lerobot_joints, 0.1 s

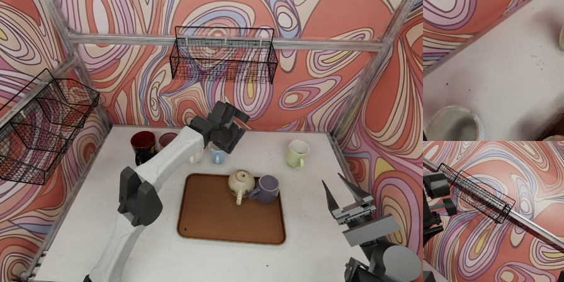R joints -28 30 17 43 -51 -10, 259 -301 301, 84 43 32, 21 -82 54, 40. L joints -35 137 140 -48 -1 7, 493 -32 161, 60 -39 -70, -63 -77 -10, 42. Camera -85 -11 790, 69 5 -72, 6 -100 -1
{"right_j1.pos": -28.4, "right_j2.pos": 29.7, "right_j3.pos": 17.4, "right_j4.pos": 43.5, "right_j5.pos": -51.3, "right_j6.pos": -9.5, "right_grip.pos": 54, "left_j1.pos": -35.1, "left_j2.pos": 136.6, "left_j3.pos": 140.1, "left_j4.pos": -47.7, "left_j5.pos": -1.3, "left_j6.pos": 6.8, "left_grip.pos": 57}

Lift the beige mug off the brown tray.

{"right_j1.pos": -28.4, "right_j2.pos": 29.7, "right_j3.pos": 17.4, "right_j4.pos": 43.5, "right_j5.pos": -51.3, "right_j6.pos": -9.5, "right_grip.pos": 54, "left_j1.pos": -39.6, "left_j2.pos": 130.7, "left_j3.pos": 129.1, "left_j4.pos": -44.4, "left_j5.pos": -7.7, "left_j6.pos": -2.8, "left_grip.pos": 55}
